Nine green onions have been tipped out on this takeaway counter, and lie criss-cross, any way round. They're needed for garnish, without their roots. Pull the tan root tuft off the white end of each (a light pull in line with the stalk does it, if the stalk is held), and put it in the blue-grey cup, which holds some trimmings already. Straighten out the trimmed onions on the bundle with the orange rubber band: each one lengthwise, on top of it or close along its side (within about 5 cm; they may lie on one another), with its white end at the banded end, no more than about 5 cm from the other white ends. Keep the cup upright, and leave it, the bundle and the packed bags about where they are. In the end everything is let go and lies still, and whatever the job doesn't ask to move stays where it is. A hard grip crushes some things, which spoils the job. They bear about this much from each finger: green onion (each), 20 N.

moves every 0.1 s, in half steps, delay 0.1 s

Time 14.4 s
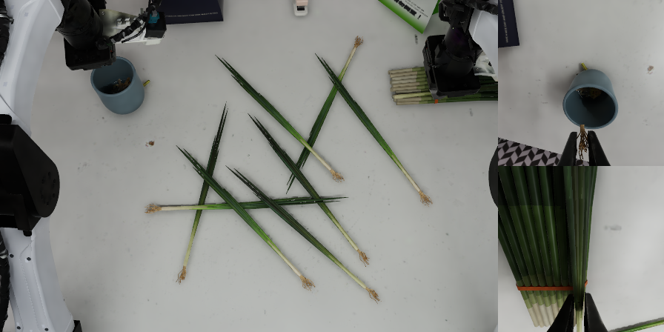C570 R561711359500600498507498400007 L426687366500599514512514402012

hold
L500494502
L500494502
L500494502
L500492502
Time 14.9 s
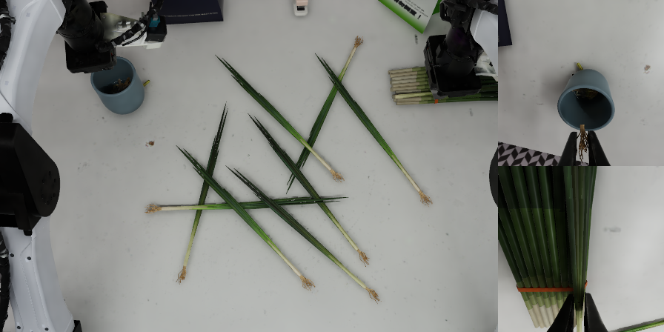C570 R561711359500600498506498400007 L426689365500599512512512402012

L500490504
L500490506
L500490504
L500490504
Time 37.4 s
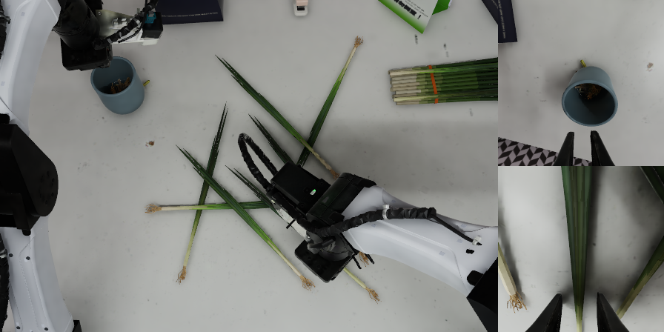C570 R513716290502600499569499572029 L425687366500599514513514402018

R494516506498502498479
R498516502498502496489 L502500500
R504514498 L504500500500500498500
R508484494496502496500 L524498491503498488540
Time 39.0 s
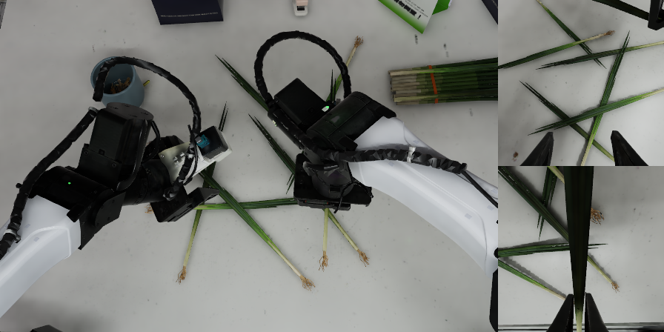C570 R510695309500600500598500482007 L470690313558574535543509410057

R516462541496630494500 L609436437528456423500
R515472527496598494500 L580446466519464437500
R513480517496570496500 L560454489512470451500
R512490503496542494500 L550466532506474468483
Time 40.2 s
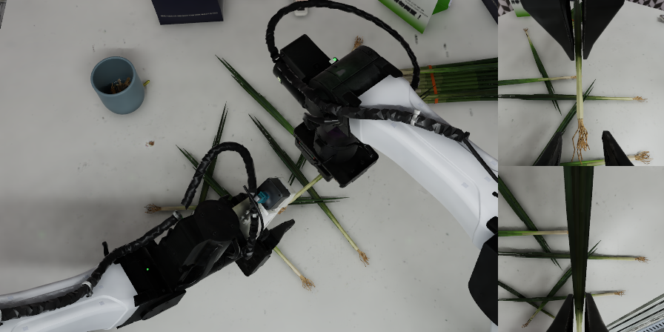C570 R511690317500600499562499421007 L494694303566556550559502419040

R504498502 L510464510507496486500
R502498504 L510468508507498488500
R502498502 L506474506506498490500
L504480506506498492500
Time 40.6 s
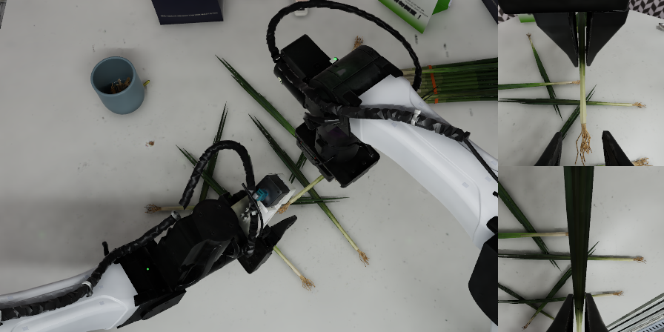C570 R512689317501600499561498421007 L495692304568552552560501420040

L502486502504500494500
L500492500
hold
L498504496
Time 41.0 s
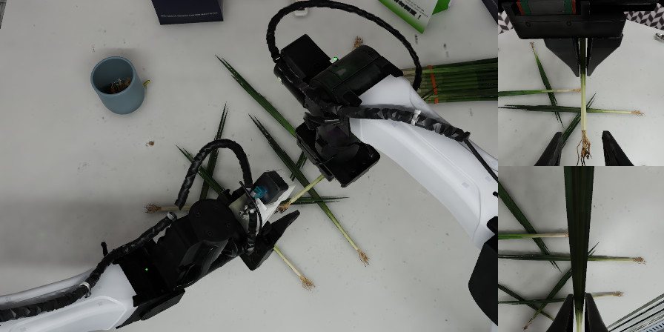C570 R512689317502600499561498421007 L496689305569548554561501421040

L498508496
L498508496
L498508496
L498508496
L498508498
L496508498
L496508498
L498508496
L500504498
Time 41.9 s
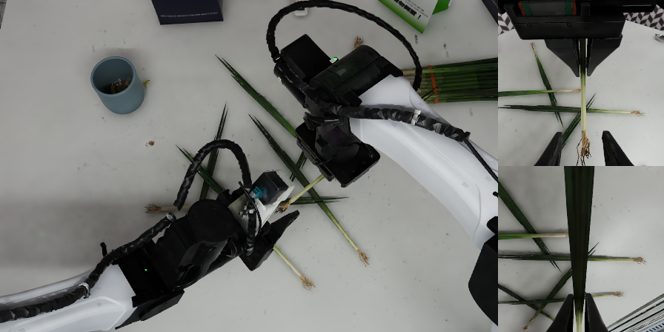C570 R512689317502600499561498421007 L496689305569548554561501421040

hold
hold
L500502498498500502470
L500502498498500502470
L500502500500500502484
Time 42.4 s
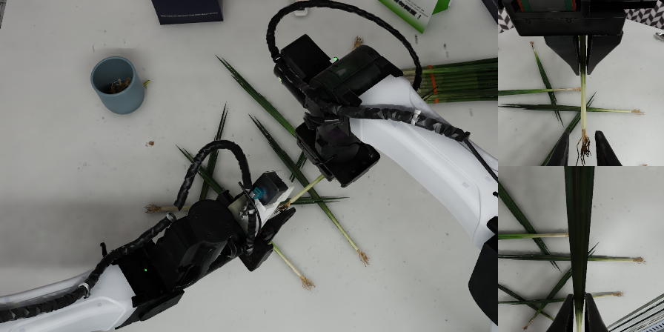C570 R512689318502600499561498421007 L496690304569549553561501421019

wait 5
L500498500
R502498502 L498498500
R508498508 L485500489
R515498511 L471502479
R523500519 L465506474496502502500
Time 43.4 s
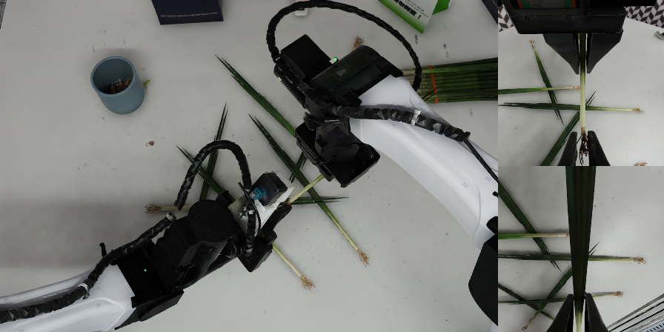C570 R512690317501600499561498421007 L495689304569549553561501421012

R533502528502502498500 L465514472494504506500
R550510548500510498500 L455522490483512515500
R563518565500518498500 L442534503473522525500
R591528594500530498500 L410526542468526538500
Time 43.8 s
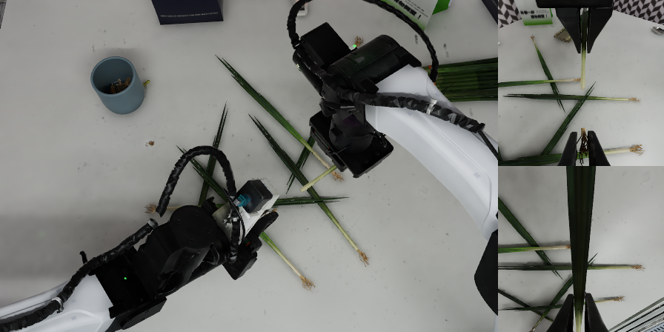C570 R518689322501600499557499418007 L489690302568553551560500420012

R608542615498536498500 L397510563466532544500
R618554623496540498500 L386502580466538552500
R622560620494540498500 L379516574465544558500
R618556615492538498500 L375526566463548564500
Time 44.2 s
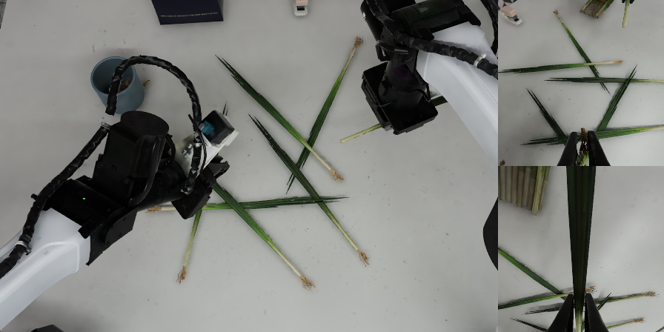C570 R537693340500600500536500407007 L471687322556571542558504418012

R615554607490538498500 L371524562465550564500
R596554592492534498500 L369518564467548564500
R582558574492530498500 L365514568469546566500
R548562544492520500500 L361516573473542567500
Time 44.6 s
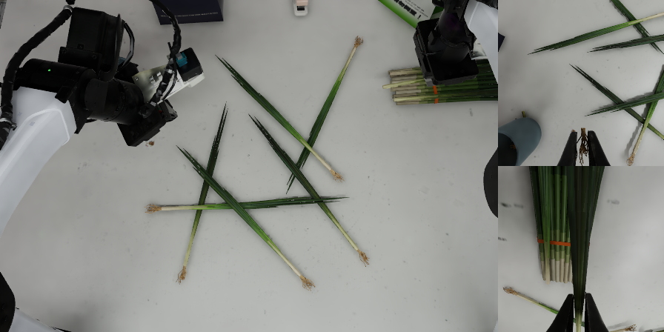C570 R557699361500600503515503401007 L451686343536590526542510410012

R523566523492512500500 L361514575473540567500
R504564496488506501500 L377516564477534559500
R498558492490504500500 L394516555480528551500
R498554492490502500500 L431520521482520535500
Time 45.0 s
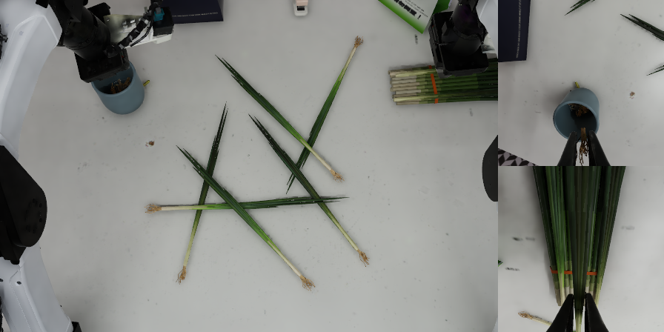C570 R562704365500600502509502400007 L432684364511597521523518404012

R498540498492502500500 L458520504485514521500
R498526504 L479520485484510511500
R498526504 L489520484486506505500
R498528502 L491522486488502503500
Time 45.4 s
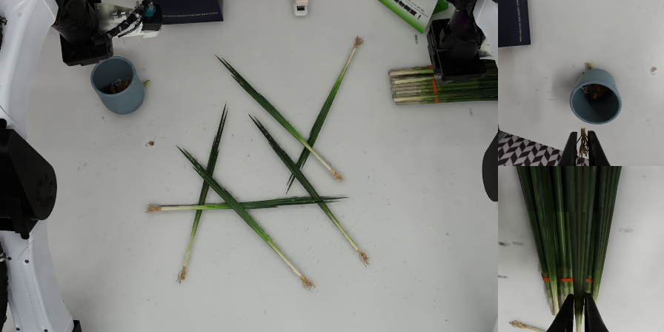C570 R562706364501600500508500400007 L426684367501598519514519403012

R498528502 L493524488488500503500
R498526500 L494524490488498501500
R498518498 L496524490488498501500
R498506498 L496520492490498500500
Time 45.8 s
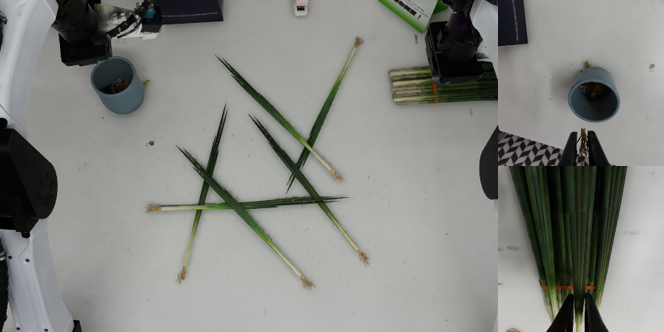C570 R562709364501600498508498400007 L425685367500599517513517402012

L498512492
R498496500 L500502496
hold
R498500496
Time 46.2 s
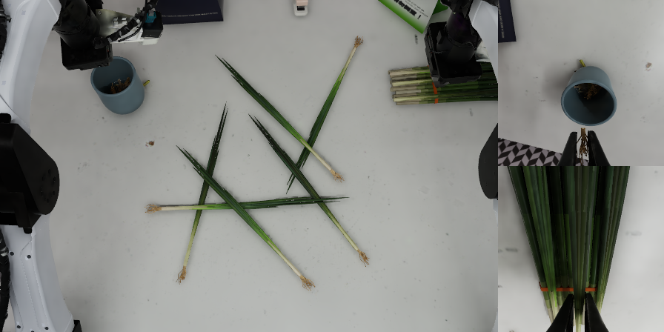C570 R562710365501600498507498400007 L425687366500599513513513402012

R498500496
hold
hold
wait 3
R498502500500500500510 L500504500
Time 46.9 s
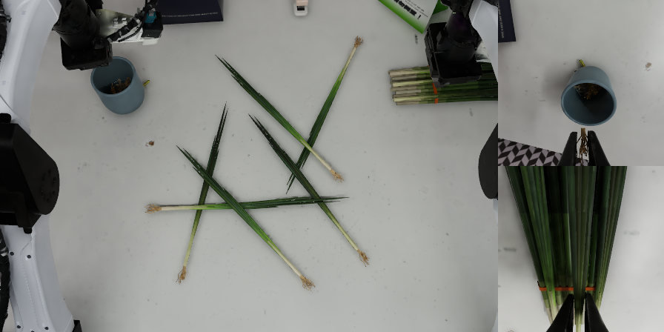C570 R562710364500600498507498400007 L425687366500599513513513402012

R500502498500500500510 L500510502498500500500
R500500500500500500506 L500540500492500500500
L500568500484500501500
R500482500504500500500 L500596498478500501500
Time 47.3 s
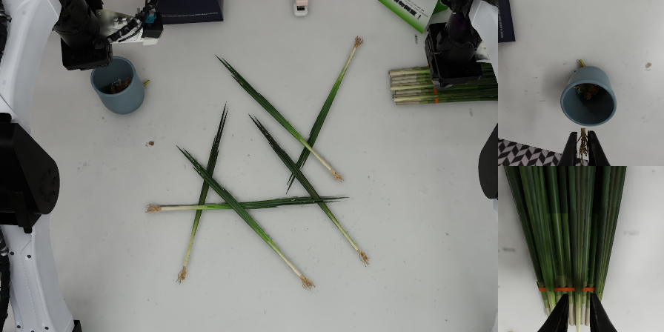C570 R562710364500600498507498400016 L425688366500599512513512402012

R500466500508500500500 L500612498474500501500
R494452500514494499500 L500586498480500501500
R488432505520490501500 L500554500488500501500
R460428492526466501513 L500520504498500500506
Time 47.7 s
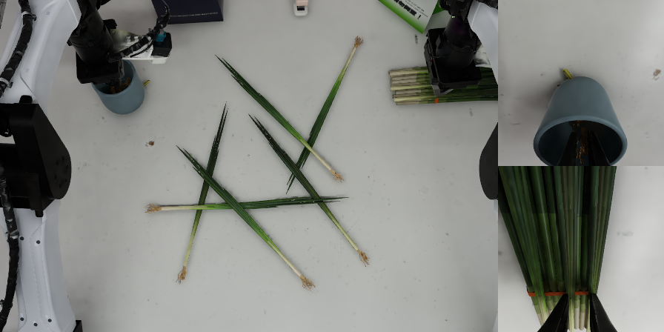C570 R562710362500600495508495400016 L425703364499600499513499401012

R435436475526442499513 L500504506502500500506
R401456437520412497507 L500502506
R378468424520390497500 L500502504
R370476412520376497500 L500496504
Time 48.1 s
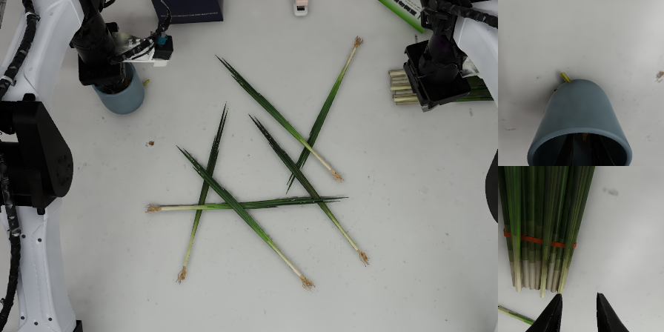C570 R550706351500600498535498406029 L425704364499600498513498401018

R372478412520370499500 L500488506504500500500
R374478414522370499500 L500460506512500499500
R374478412522370501500 L500432504518500499500
R374480410522370503500 L500404502524500499500
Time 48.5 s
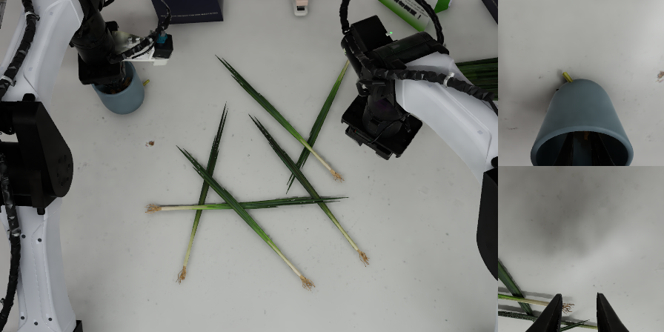C570 R528706330501600499584499446029 L425704365499600499513499401018

R371482408522368505500 L500382502528500497500
R371482408520370505500 L500400502524500497500
R369484406520370507500 L500430500518500499500
R382484416518382507500 L500462498508500500500
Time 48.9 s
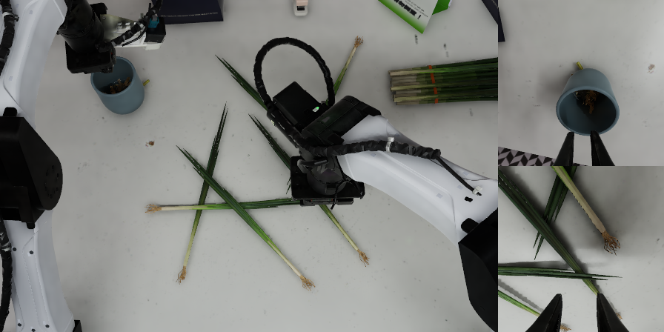C570 R507706310499600501599501511029 L425690366500599511513511401018

R394484423516392509500 L500478498
R426480455514420509500 L500478498
R451482478512444509500 L500478498
R472482501510468510500 L500478498
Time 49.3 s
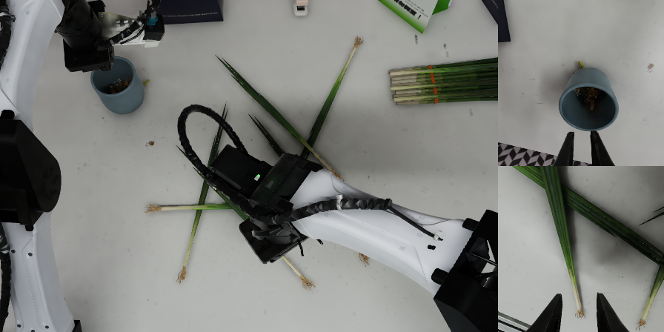C570 R492707295496600502581502559029 L425689366500599512513512402018

R483482513510484510500 L500480498
R487482517508492508500 L500482498
R487482517508494508500 L500482498
R487482515508494508500 L500484498
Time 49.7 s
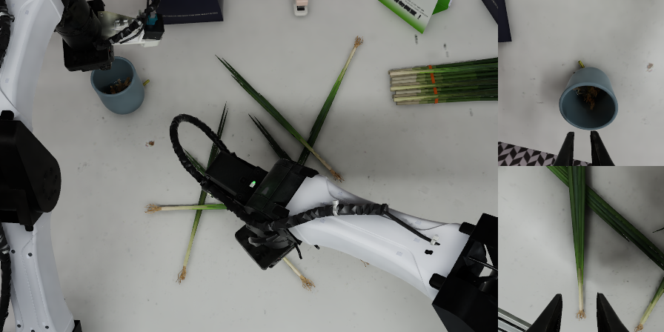C570 R491707294495600503576502565029 L425689366500599512513512402018

R489482515508496508500 L500488500
R489482515506496508500 L500496500
R491482512506498508500
R492484510504500506500 L500504500
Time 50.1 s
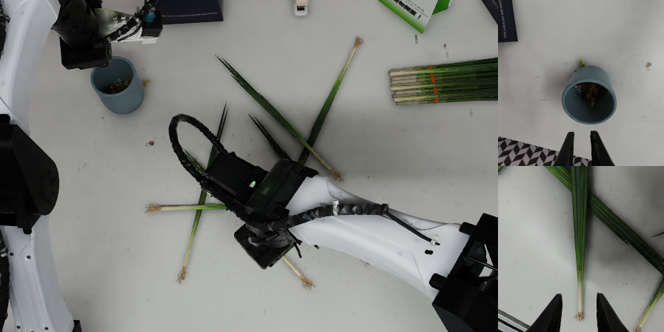C570 R490707295494600504574502567029 L425686366500599514513514402018

R492486506504500506500 L500504500
R496492504 L500504500
hold
hold
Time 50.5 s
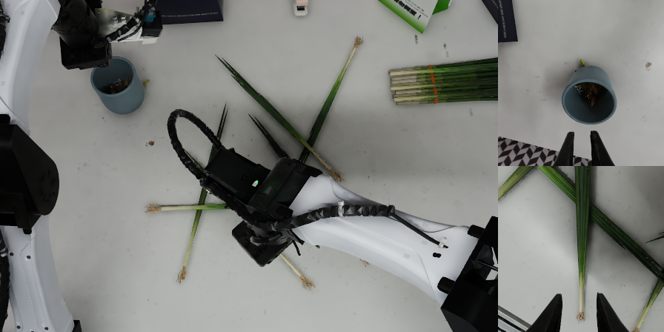C570 R489704296491599506574502567029 L425686366500599514513514402018

R502502498 L500504500
R502504498
R502504498
R502502498
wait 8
R502510500498502496500
R502518502496502494500
R500540504493502488500
R498564508489502484500
R498574508487502483500
R502572506487504483500
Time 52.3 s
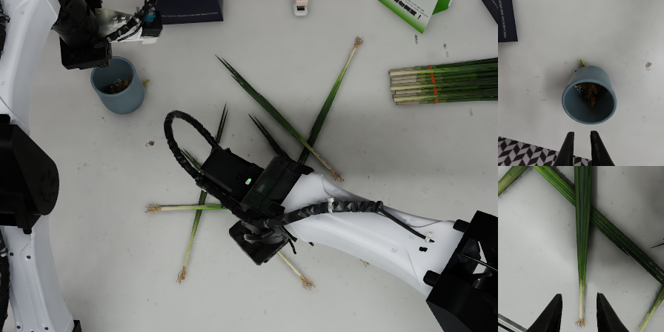C570 R488708297494600504574501567029 L425686366500599514513514402018

R502552504491502486500
R498536504494502490500
R500530502494502492500
R504530500494502492500
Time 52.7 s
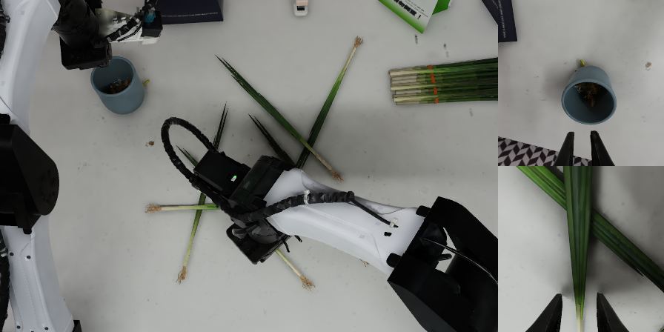C570 R487715297499600501574500567029 L425686366500599513513513402018

R506528498494502492479
R506526498494502492479
R508522498494502492489
R508518496494502492500
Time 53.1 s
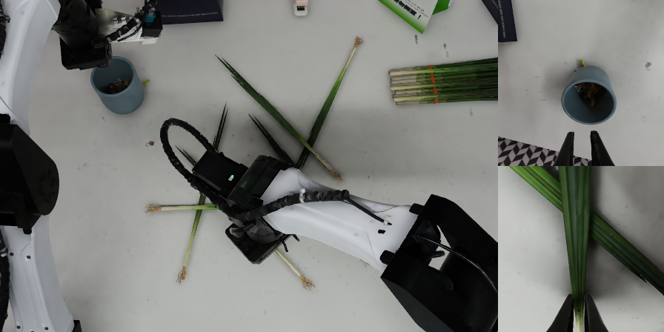C570 R487716298500600500574500567007 L425686366500599513513513402018

R512488493494502492500
R516462491494502490500
R508438496496502494500 L504500502502500498500
R502420500500502500500 L508500502502500496500
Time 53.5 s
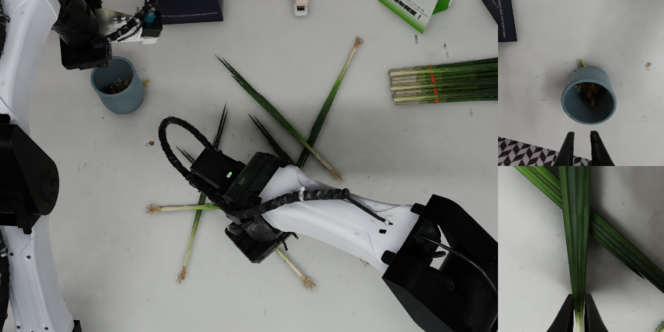C570 R488713297502600499574499567007 L425687366500599513513513402018

R504434502500506500500 L533498488505498484540
R510452502498512500500 L559490475509498472540
R529470511494538494500 L601478443512494453521
R545480520490562492500 L635452432521490441500
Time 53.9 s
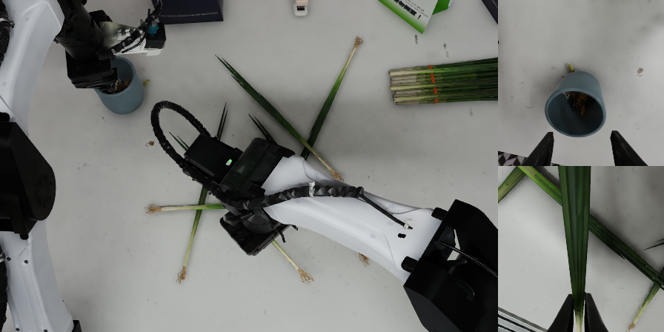C570 R487705299500600500576500565007 L427692361505599509516508402057

R556476535486596493500 L660440418527486431500
R560472545484618495500 L670440420530484424500
R562470549482634497500 L668446420530482422500
R562472547480640499500 L667448424530480420500
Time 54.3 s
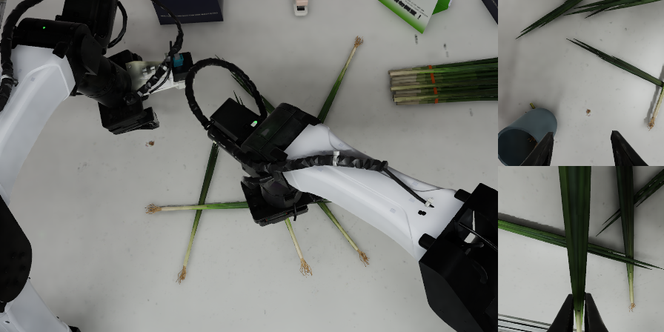C570 R496701307502600496597499525007 L447689341530594516524509403057

R562476543478642501500 L667442428532476420500
R558476543478644505500 L665434432536474418500
R554474543480640507500 L657434432532472420500
R550470544482634509500 L647434435528470423500
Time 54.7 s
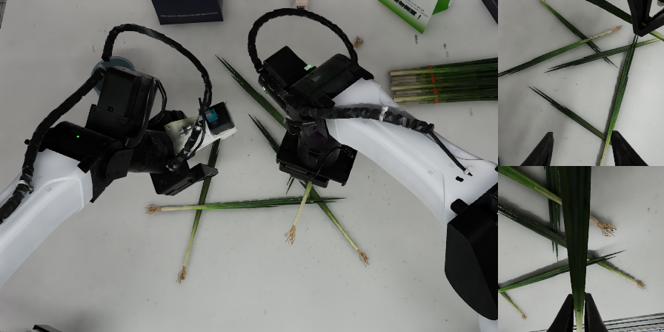C570 R507698317495599491590500456007 L470689321555579528535509407057

R536470532488606509500 L616442454519474437500
R523470521490582508500 L587452474512476449500
R508478510494550506500 L569464513506482468483
R496486500496528504500 L564482533503488480483
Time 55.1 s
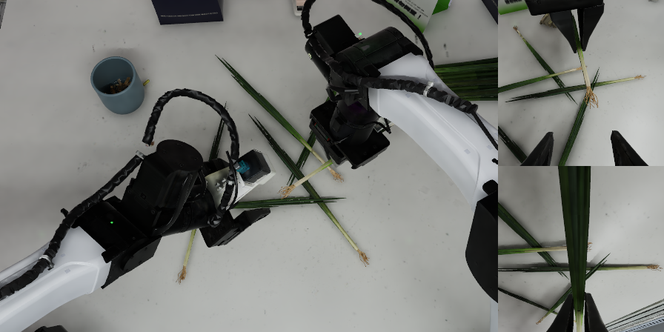C570 R515695324488599490555499416007 L486689308569564535543503410053

R494490498496514504500 L560496541502494490490
R494490498498508502500 L560498539502498494500
R494490498498506502500 L546478532506498492500
R496490498 L533466524510500490500
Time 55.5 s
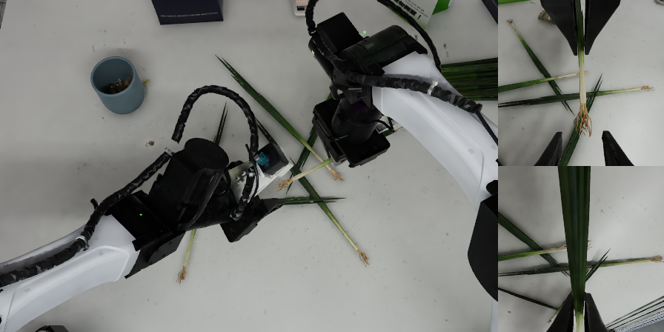C570 R514695324487599490548498412007 L492694311567566534546499411040

R496492496 L523462519510500490500
R498496494 L521466517510500490500
R500498494 L521466517510500490500
R500498496 L521466515510500490500
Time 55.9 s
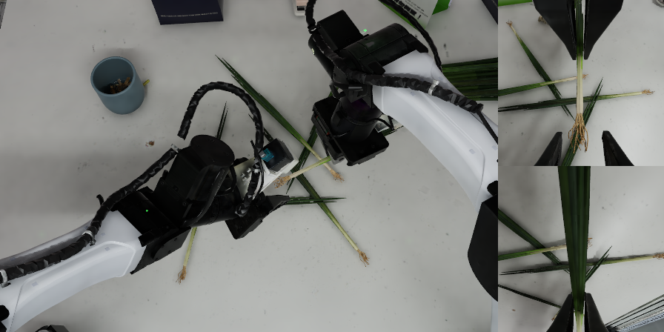C570 R514694324486598490546498411007 L494694312568565534546499411040

L519470513510500492500
L512482507506500494500
L506492504
hold
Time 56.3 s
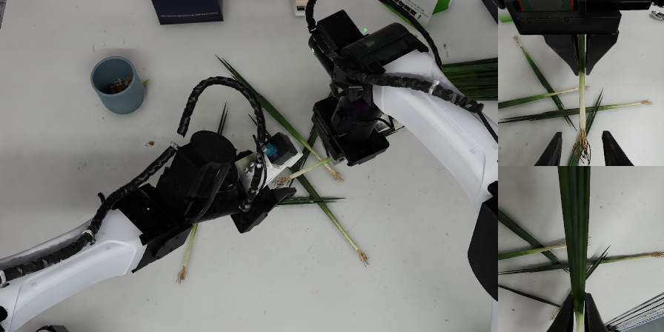C570 R514694324486598490546498411007 L496690314570561537546500411040

hold
hold
hold
L498502500500500502470
L498502500500500500470
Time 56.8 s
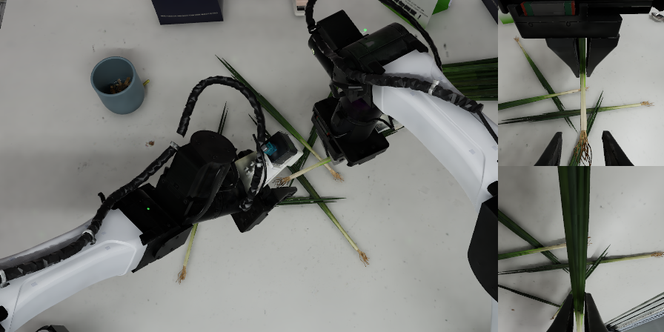C570 R514694324486598490546498411007 L496690314570561537546500411040

L500502500500500500484
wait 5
L498502498
R502500500 L496502496
R510502504 L481500489498500502500
R518502509 L467500480
R527504515502500500500 L457500474496502504500
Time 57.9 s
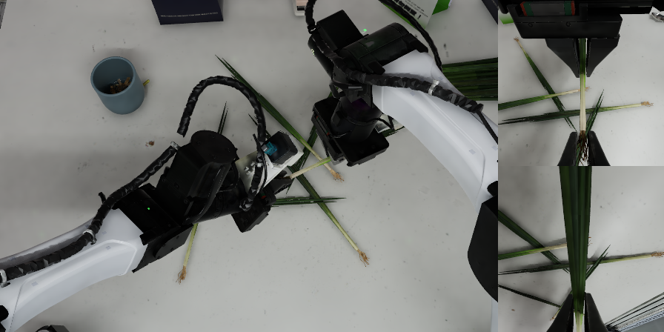C570 R514694324485598490546498411007 L496690314571560537546500411012

R533506522 L453504472494504504500
R562512551506510496500 L437514487485508517500
R578518572510516494500 L424522498477514527500
R603526601512524489500 L395516529474520541500
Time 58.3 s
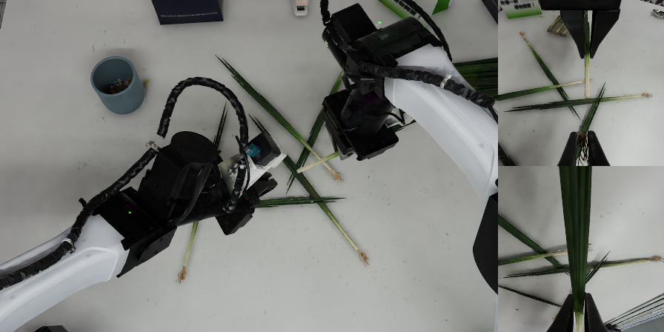C570 R519693327484598491544499410007 L489689314568563537548499412012

R620536622513530487500 L376506552474526549500
R631550634509532486500 L359510565475530557500
R636558632507532484500 L351520557471536563500
R632556626505532484500 L348520547471538565500
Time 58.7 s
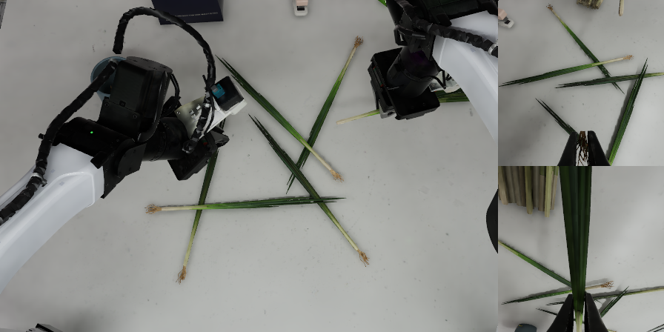C570 R537694346486599501528505404007 L470686333553578532546505411012

R628554614501530484500 L348516547471538567500
R605556593501526486500 L344512547473536569500
R586562576501520488500 L342508550473534569500
R554570537496514492500 L348508547475532565500
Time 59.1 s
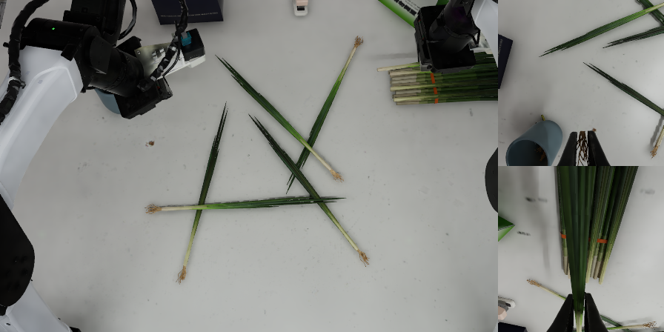C570 R555698367491599511512512401007 L448686352530592524533513407012

R531572521496508494500 L356508545475528561500
R516568503492506494500 L389508525478524547500
R512564497492504494500 L420508508480520535500
R512554499494504494500 L455510480479514521500
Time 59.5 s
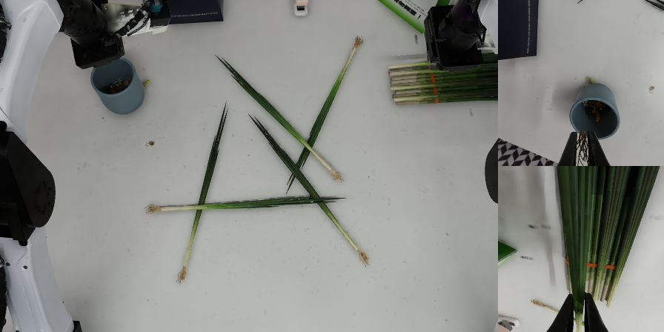C570 R559703369493599510509511401007 L429685369506597522520520404012

R512550499494504496500 L477506471482510511500
R512542503496504496500 L488510465482506507500
R512536503496504496500 L490510466484504505500
R512538503496504496500 L492508468484504503500
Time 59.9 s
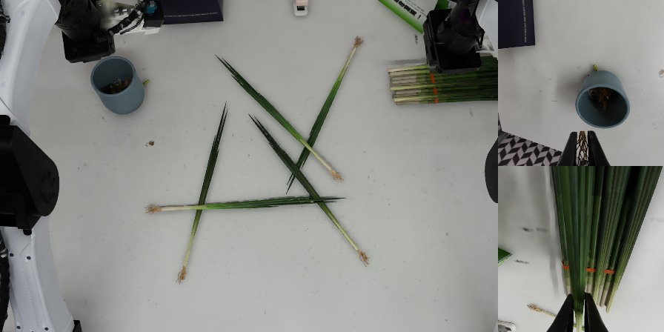C570 R559705369493599509509510401007 L426685370501598520515520403012

R512538501496504496500 L494508468484504501500
R510536502496504496500 L495508470486502501500
R508532498494504496500 L495508474488502501500
R504518500 L495508482490500500500
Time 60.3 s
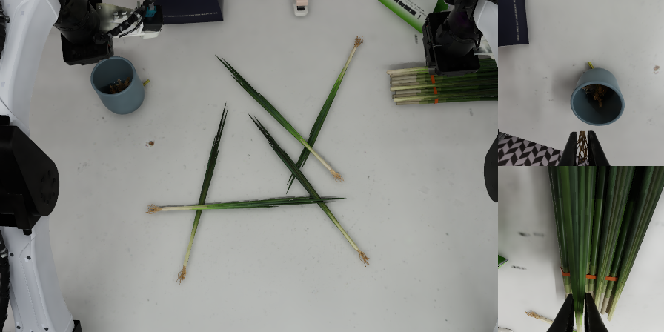C570 R560708369494599508509509401007 L425685368500598517514517402012

R502504500 L497506486492500500500
R500492502 L500504492
R500488504
R500488506 L500498504
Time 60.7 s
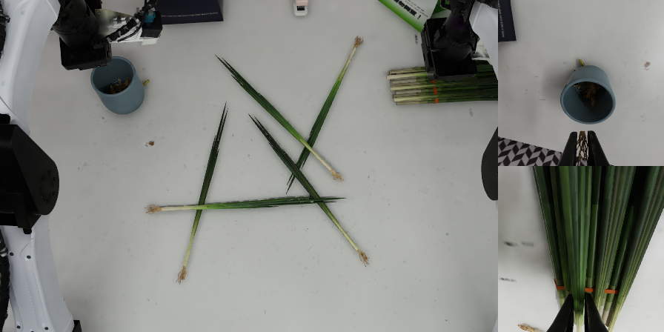C570 R560711369496600506508507401007 L424686365500599513514513402012

R500488504 L500498504
R498490504 L500498504
R500494500
R500494500
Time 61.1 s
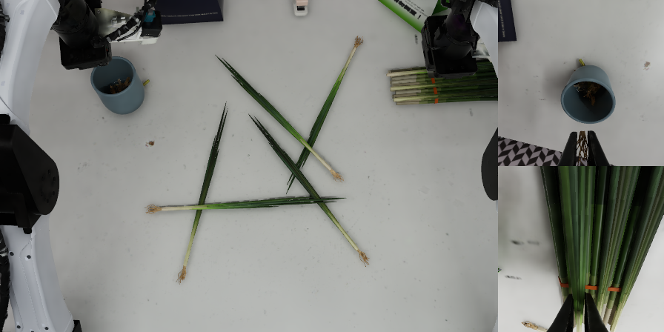C570 R560710370496600508508508401007 L425686365500599513514513402012

R500496498
hold
R500500496
R500500496
hold
R500500496
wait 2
R500500498500500500510 L502506502
